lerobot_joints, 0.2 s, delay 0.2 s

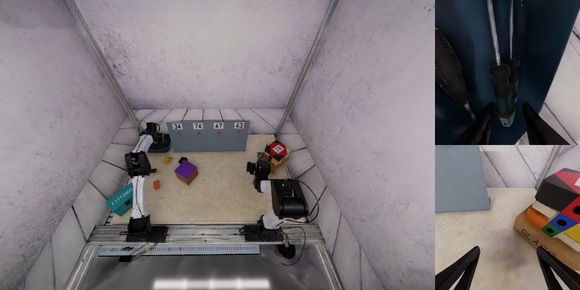R joints 0 89 26 35 8 0, 392 -332 92, 87 -15 -46, -14 -99 7, 87. L joints 7 153 139 -44 4 -84, 636 379 52, 55 0 -83, 83 1 55, 43. Camera -142 -67 893, 66 0 -75, 0 -100 0
{"right_j1.pos": -0.1, "right_j2.pos": 89.5, "right_j3.pos": 25.8, "right_j4.pos": 34.7, "right_j5.pos": 8.3, "right_j6.pos": 0.3, "right_grip.pos": 100, "left_j1.pos": 7.5, "left_j2.pos": 152.8, "left_j3.pos": 139.3, "left_j4.pos": -43.7, "left_j5.pos": 4.2, "left_j6.pos": -84.5, "left_grip.pos": 49}

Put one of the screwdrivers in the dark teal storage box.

{"right_j1.pos": -0.1, "right_j2.pos": 89.5, "right_j3.pos": 25.8, "right_j4.pos": 34.7, "right_j5.pos": 8.3, "right_j6.pos": 0.3, "right_grip.pos": 100, "left_j1.pos": 7.5, "left_j2.pos": 147.8, "left_j3.pos": 140.0, "left_j4.pos": -46.3, "left_j5.pos": 4.4, "left_j6.pos": -84.0, "left_grip.pos": 48}
